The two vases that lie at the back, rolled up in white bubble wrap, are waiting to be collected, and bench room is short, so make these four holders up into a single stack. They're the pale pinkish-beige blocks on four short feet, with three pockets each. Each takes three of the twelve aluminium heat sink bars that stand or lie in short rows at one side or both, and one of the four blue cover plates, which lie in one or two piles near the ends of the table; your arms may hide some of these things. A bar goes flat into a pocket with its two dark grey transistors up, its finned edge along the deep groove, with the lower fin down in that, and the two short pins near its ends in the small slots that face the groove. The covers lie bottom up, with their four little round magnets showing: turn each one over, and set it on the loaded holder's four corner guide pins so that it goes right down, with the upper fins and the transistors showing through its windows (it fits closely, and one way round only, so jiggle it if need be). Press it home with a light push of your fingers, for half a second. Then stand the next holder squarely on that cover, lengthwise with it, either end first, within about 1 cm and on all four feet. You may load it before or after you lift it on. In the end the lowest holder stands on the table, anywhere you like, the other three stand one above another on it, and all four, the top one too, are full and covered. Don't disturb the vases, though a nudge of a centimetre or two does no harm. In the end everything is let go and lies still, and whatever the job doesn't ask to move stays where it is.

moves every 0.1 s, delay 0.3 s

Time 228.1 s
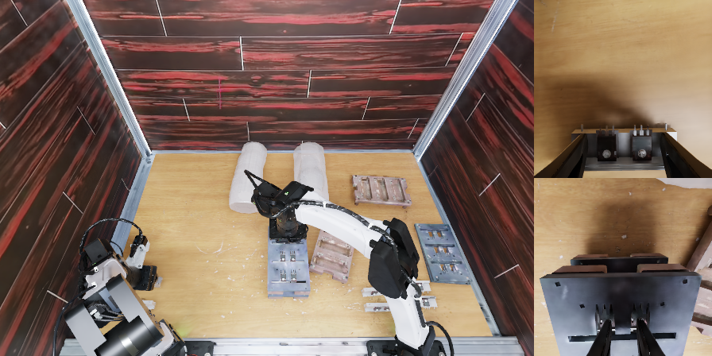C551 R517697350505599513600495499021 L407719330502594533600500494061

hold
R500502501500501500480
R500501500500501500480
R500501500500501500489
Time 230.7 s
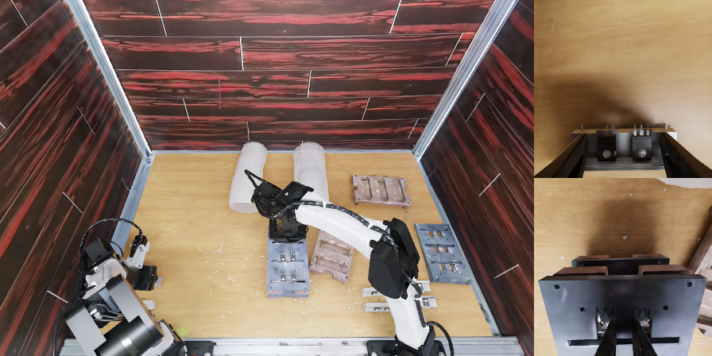C551 R517697350504599514600497498012 L407719330502594533600500494061

R500503500
R500502500
hold
hold
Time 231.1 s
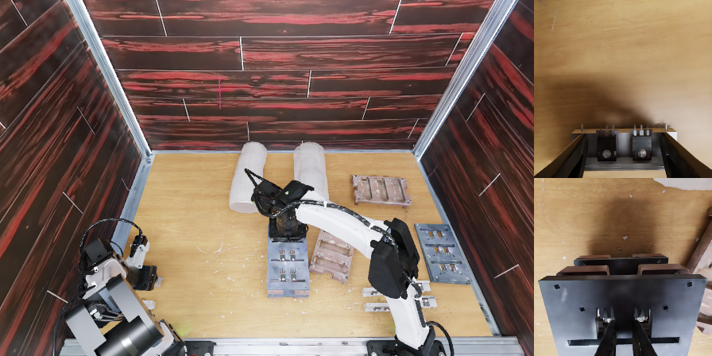C551 R517696350504599514600496498012 L407719330502594533600500494061

hold
hold
R501500500
hold
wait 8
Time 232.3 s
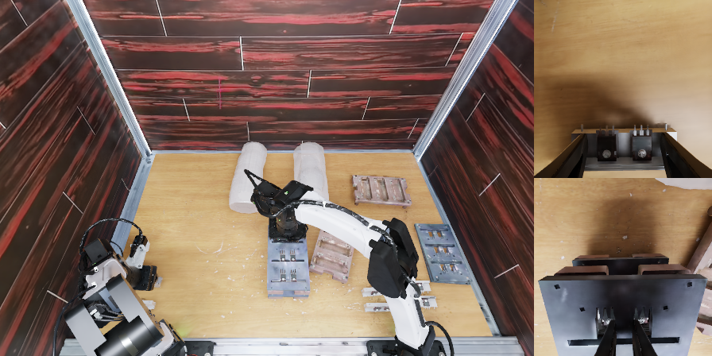C551 R517697350504599513600496498012 L407719330502594533600500494061

hold
hold
R500498500
R500497500
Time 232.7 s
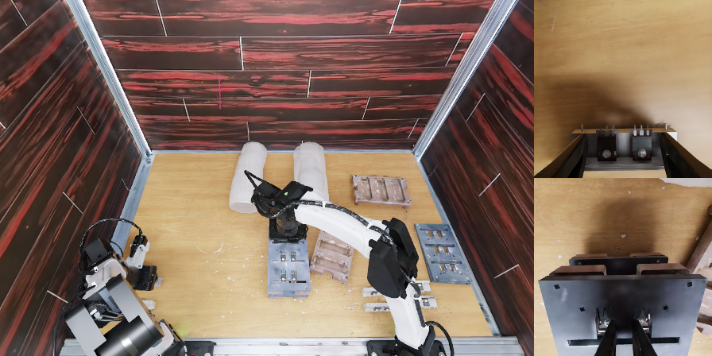C551 R517697350505599513600495498012 L407719330502594533600500494061

R500497500
R500497500
R500497500
R500497500
R500497500
R500497500
R500498500
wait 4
R500501500500499500514
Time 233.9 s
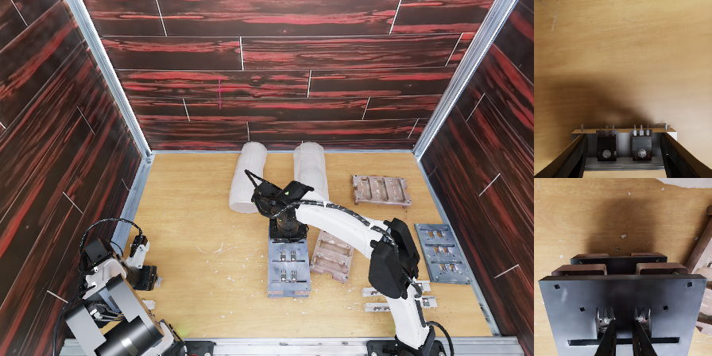C551 R517696350505599513600496498012 L407719330502594533600500494061

R500501500500499500509
R500501500500499500507
R500502500
R500504500
R500505500
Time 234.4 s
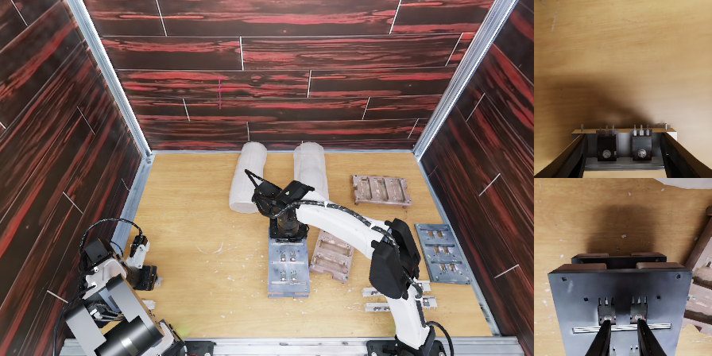C551 R517696350504599514600496499021 L407719330502594533600500494061

R499504500
R500504500
R500503501
R500503501
R500503500
R499503500
R499503500
R500503500
R500503500
R500503500
R500503500
R500503500
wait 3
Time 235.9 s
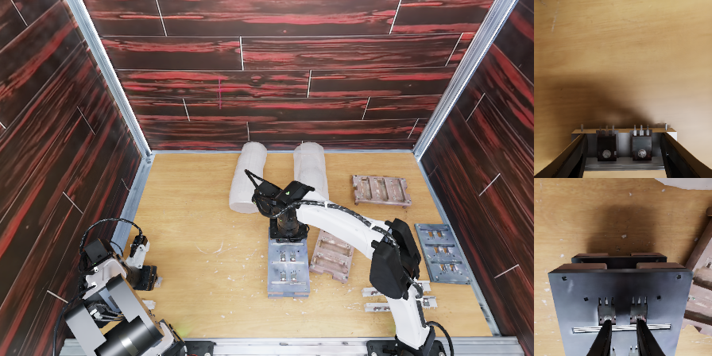C551 R517696350504599514600496500021 L407719330502594533600500494061

hold
R500497497
R500494494
R500494488
R500493482
R500496479
R500494481
R500496484
R500499484
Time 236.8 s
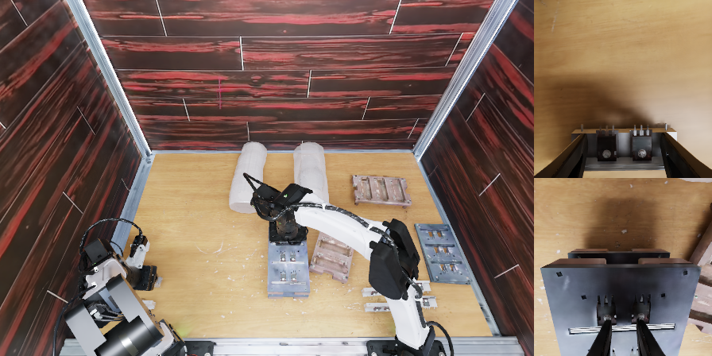C551 R517697348506599513600494500021 L407719330502594533600500494061

R500505485
R500509485497500500500
R500512485496500500500
R500514485496499499500
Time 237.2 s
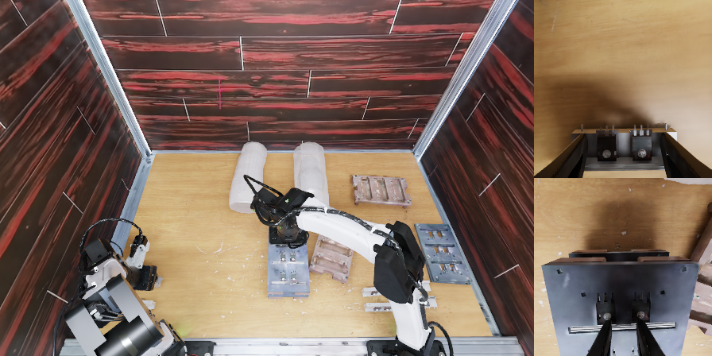C551 R517698348504598517600496499020 L407719330502594533600500494061

R500517485495499498500
R500520485495499498500
R500523485494499498500
R501526484494499497500
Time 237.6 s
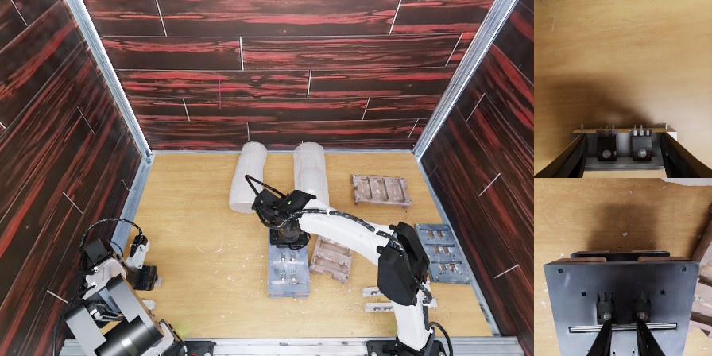C551 R517698348503598519600498498020 L407719330502594533600500494061

R501526484493499496500
R501526484492499496500
R501525484492499496500
R501525484492499496500
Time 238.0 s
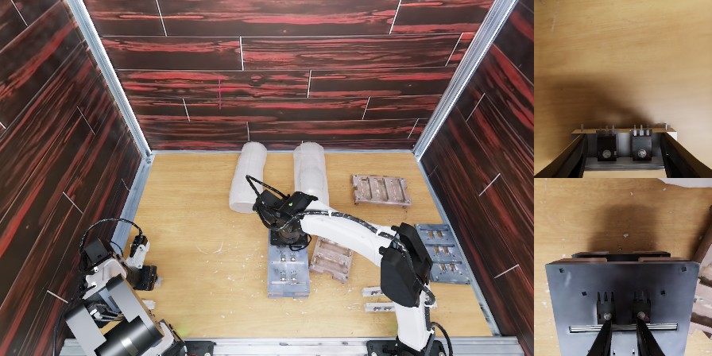C551 R517698348501598521600499498020 L407719330502594533600500494061

R501525484492499496500
R501525484492499496500
R501526484492499496500
R501525484492499496500
R501525484492499496500
R501525484492499496500
R501525484492499496500
R501525484492499496500
R501525484492499496500
R501526484492499496500
R501511491492499495500
R501497499492499495500
R500494499492499496500
R501492498494500498500
R504489495496500498500
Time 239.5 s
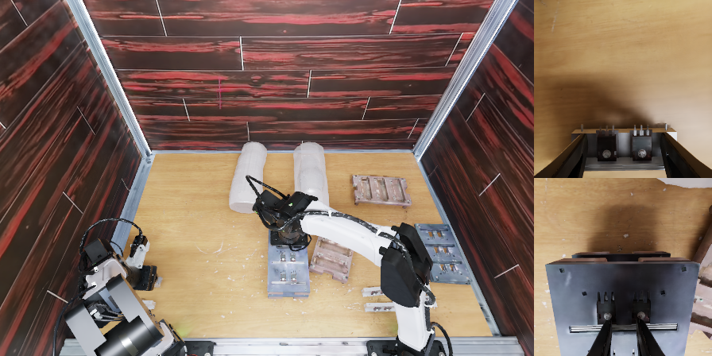C551 R517698348502598520600498498020 L407719330502594533600500494061

R504486496
R503486498
R503488498
R503479501500489501500
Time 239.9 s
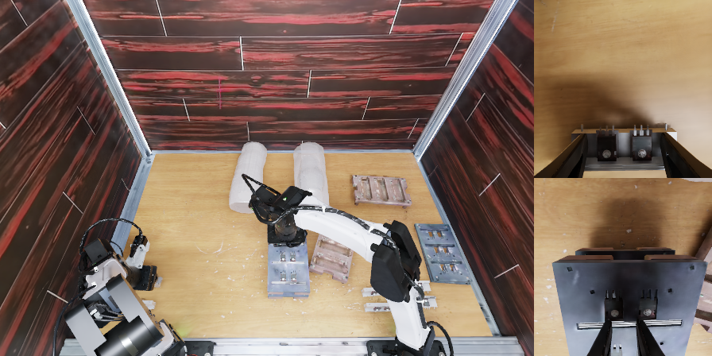C551 R516697347504599515600496499020 L407719330502594533600500494061

R503468504501478502500
R519471510503463504531
R534474514506452506531
R549483513507447506518
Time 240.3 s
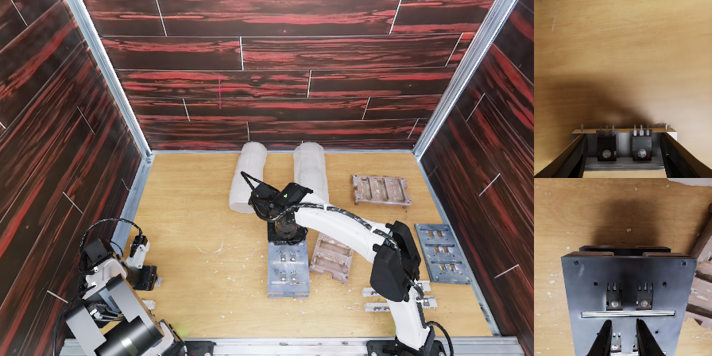C551 R516694347503599514600496504020 L407719330502594533600500494061

R549485514508444508500
R542493516509443509500
R539502515510442509500
R538512515510444508500
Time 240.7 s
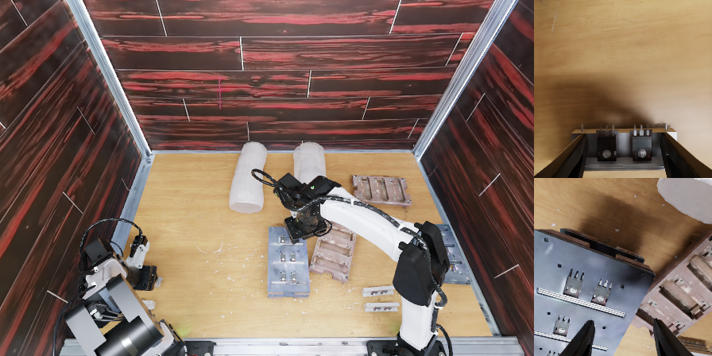C551 R530691350497599512591498541051 L407719330502594533600500494061

R538517515510447508500
R533520514509457508500
R529522513508466507500
R514517506506478506500
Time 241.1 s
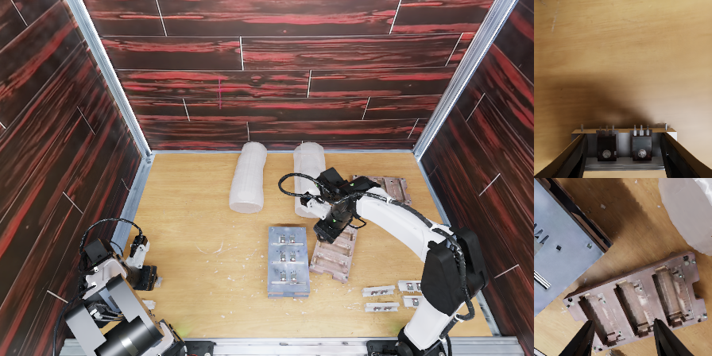C551 R548696355486599509563502578051 L407719330502594533600500494061

R503513502503488505500
R494506499502493504500
R493501500501496504500
R494499500501497503500
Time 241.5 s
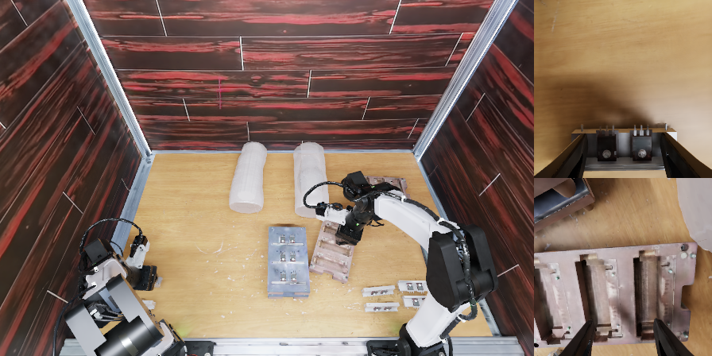C551 R560705357480598506540502592051 L407719330502594533600500494061

R495498499500498503500
R495499498500499503500
R495499498
R496499498
